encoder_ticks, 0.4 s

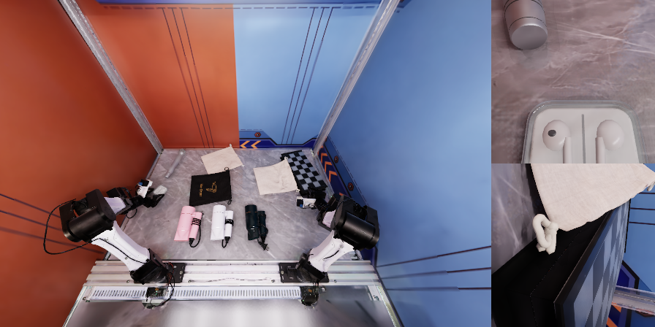R joints -34 106 27 50 -42 -109, 372 -423 45, 92 18 -35, 35 5 94, 35. L joints 41 115 55 1 52 53, 382 465 15, 75 -39 -53, -46 -89 0, 85. Camera -54 -64 793, 65 0 -76, 0 -100 -1
1658,3254,2361,2616,1575,812,35,2518,3358,2670,2057,2639,2656,85

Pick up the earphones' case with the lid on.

1663,3259,2364,2626,1593,815,36,2514,3360,2669,2048,2631,2653,85
